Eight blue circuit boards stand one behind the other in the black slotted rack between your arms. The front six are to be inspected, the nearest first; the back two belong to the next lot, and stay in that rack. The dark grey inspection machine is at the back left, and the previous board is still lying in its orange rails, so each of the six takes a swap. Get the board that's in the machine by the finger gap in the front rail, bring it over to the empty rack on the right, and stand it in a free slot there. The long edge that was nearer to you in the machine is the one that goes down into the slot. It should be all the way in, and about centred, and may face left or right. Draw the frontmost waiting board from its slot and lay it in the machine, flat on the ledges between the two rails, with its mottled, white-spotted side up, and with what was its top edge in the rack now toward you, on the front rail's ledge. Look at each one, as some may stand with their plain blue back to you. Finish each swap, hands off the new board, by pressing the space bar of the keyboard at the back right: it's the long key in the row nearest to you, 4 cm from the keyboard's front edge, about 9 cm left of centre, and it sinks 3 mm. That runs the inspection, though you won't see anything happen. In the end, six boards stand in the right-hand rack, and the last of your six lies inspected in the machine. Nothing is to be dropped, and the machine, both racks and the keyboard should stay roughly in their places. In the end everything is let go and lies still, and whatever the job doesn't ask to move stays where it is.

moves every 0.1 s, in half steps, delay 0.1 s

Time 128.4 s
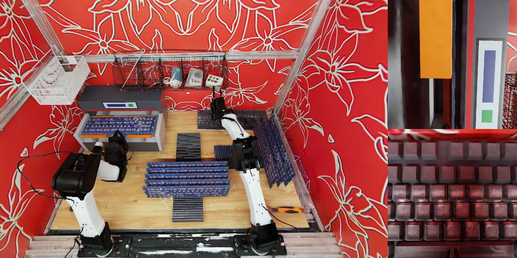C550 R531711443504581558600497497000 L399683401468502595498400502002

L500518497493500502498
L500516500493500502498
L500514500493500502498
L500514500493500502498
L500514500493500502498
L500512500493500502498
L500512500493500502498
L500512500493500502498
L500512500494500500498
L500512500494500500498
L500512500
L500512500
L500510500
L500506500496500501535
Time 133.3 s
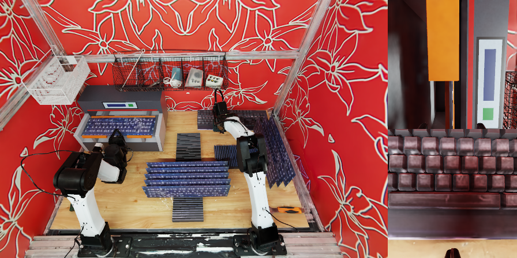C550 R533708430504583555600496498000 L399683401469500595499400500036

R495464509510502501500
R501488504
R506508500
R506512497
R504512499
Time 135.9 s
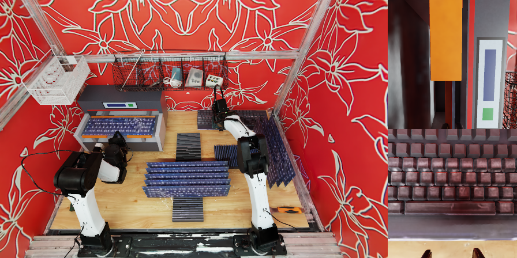C550 R532704431504581558600497497036 L399684401469500595499400500002

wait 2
R497496503
R497496503
R497496503
R499494504
R499494504 L500484497
R500496503 L500470494501500501498
L501454490
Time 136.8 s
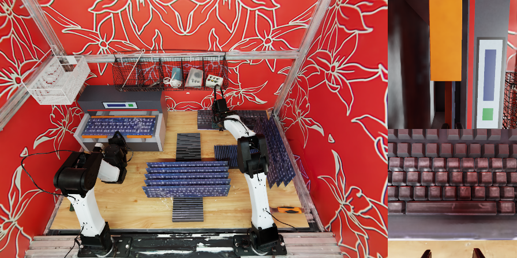C550 R531703432504581558600497497036 L399683401469502595499400501002

L501438487507500501498
R489474500504496507500 L515412467521512495498
R476448502510494515500 L527396449534522491498
R473452482509494525500 L538434431527530490498
R474458464508494532500 L542466427517534488498
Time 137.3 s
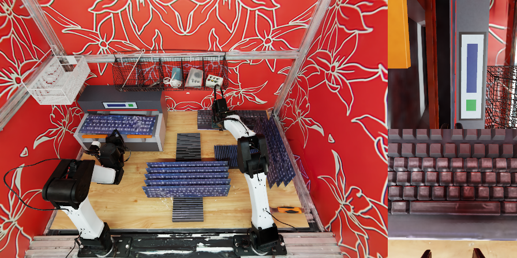C550 R529703431499582558600502499036 L401674395476498597499400498002

R478460448508494535500 L544492426507536490498
R478454440505494541500 L551484430504540493498
R480452437505494547500 L560466435504544493498
R485452452506494539500 L551458452507538493498
R481438454506494539500 L556450456508540494498
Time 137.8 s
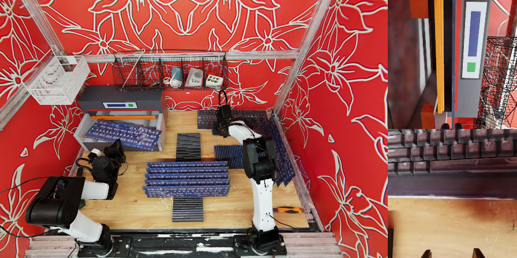C550 R527704416480583552597523500036 L409674381498501600497400501002

R475426454507494542500 L560450455506542494498
R477428458506494537500 L552460461504536496498
R477416458507494542500 L560450458507542496498
R475408457507492545500 L567452459507546496498
R475406445504490551500 L577454457507552496498
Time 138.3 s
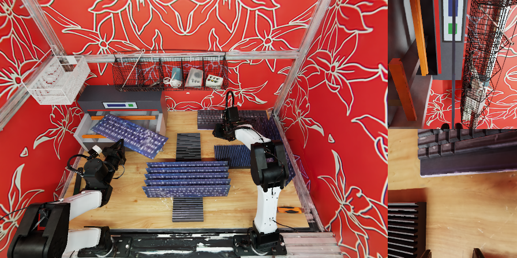C550 R523695408461577550589545501036 L418666375521500598497400500002

R472400440504490554500 L584448459510556496498
R470400438504488557500 L587452467508558497498
R469402437503488558500 L589446471507558498498
R470402438503488558500 L590434478508558497498
R469400437503488558500 L589428480510558498498
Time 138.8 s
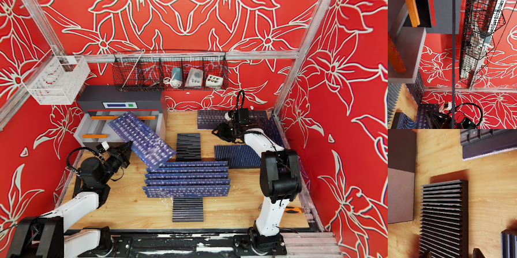C550 R520681397437562547571571501036 L432662370551500586498400502002

R469396437503486558500 L590434481508560497498
R470392436503486558500 L587444484504560499498
R472388437503484558500 L586458488500560500498
R473388435504482557500 L586462488500558500498
R479412452505486541500 L565468487501542499498
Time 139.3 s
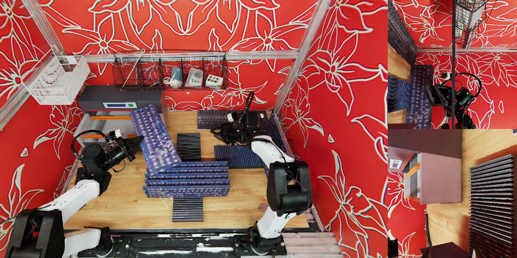C550 R516664386416537541541591500036 L449653370579500561499400502002

R479412452505486541500 L562472487501542499498
R479406449507486542500 L565472490501544501498
R485422455506488534500 L554472496503536500498
R484414454508488535500 L561470500506534500498
R479410452508488538500 L568470504506532500498
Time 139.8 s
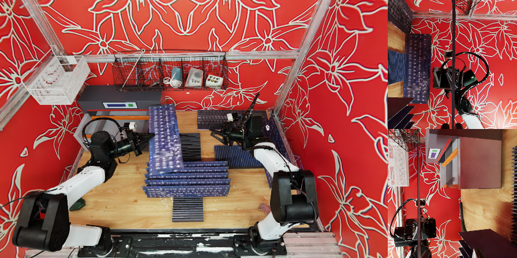C550 R513653381409519536519598498036 L459650370591502542500400504002

R473416447506490539500 L582478504506528500498
R469418448506492539500 L583488497506522500498
R447436454509492528500 L555494492506512500498
R433456460507494518500 L528490497506504497498
R450468471510498510500 L509482503507500496498
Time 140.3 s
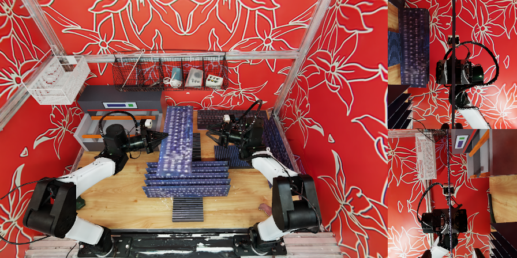C550 R504647374405504530502600495036 L471651369595503530502400505002

R459476482510502507500 L503480506508498497498
R467480491510506504500 L503480506508498497498
R465482494511506503500 L503480506508498497498
R470486494510504501500 L503480506508498497498
R479486496510504501500 L502482507506498497498
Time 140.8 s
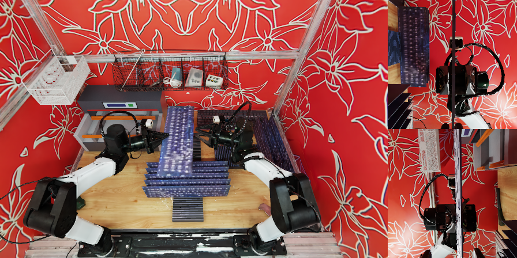C550 R497646372404502529501600495036 L471650370595502530501400503002

R482486499510504501500 L501490504
R480484498510502501500 L500496503
R479484496510502501500
R480482498511502503500
R482480499511502503500
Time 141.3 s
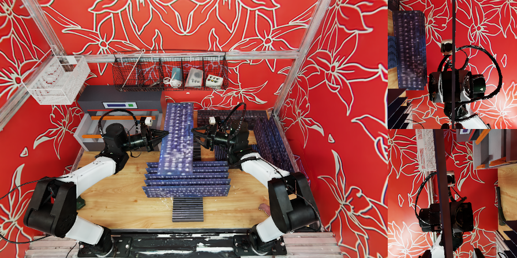C550 R493647371404503528501600494036 L471648370595500531500400501002

R482480499511502503500
R487476499511502503500
R493476499511502503500
R497476500511502503500
R499478501511502503500
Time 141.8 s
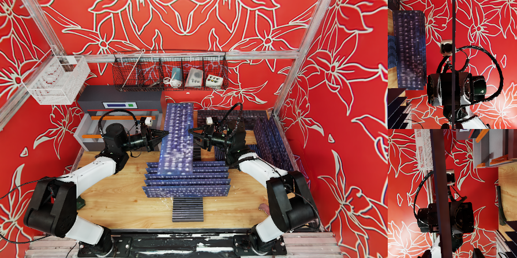C550 R491646371404503528501600494036 L471648370595500531500400501002

R499480501511502503500
R499480501511502503500
R499482499510502501500
R499484499509502503500
R499488499507502501500
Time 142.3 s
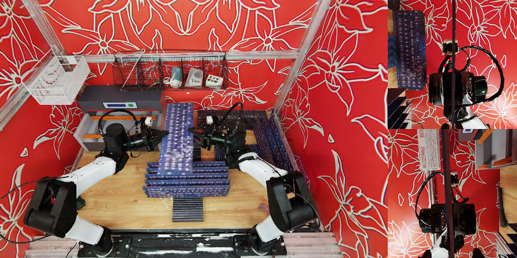C550 R491645371404501529501600497036 L471648370595500531500400501002

R500490497
R501494499
R501496496
R501496496
R501496496
R501498496
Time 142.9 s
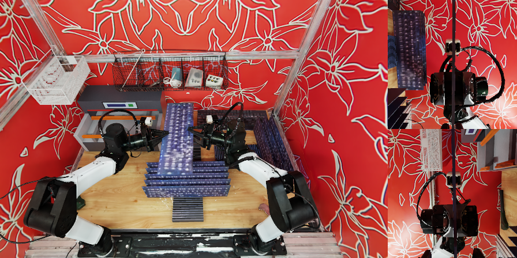C550 R491644371404501529500600499036 L471648370595500531500400501002

R501498496
hold
hold
R500506500
R500506500
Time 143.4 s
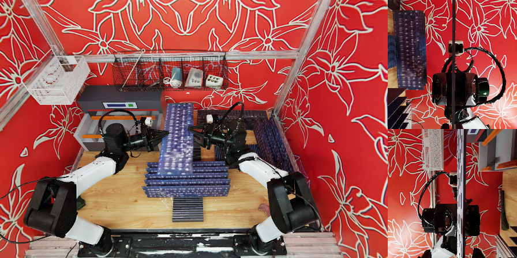C550 R491643371404500529500600500036 L471648370595501531500400502002

R500504500
R500506500
R500504500
R500506500
R500504500
R500510500499500499464
R499516499497500500464
R497518500497500500484
R497508500 L500506500
R497506500 L500504500
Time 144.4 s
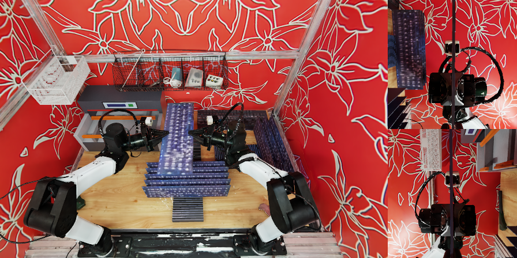C550 R491645371405501530501600500002 L471648370595500530500400501002

R499506501
R497506500 L500504500
R497506500
R497506500
R497506503
R497504503
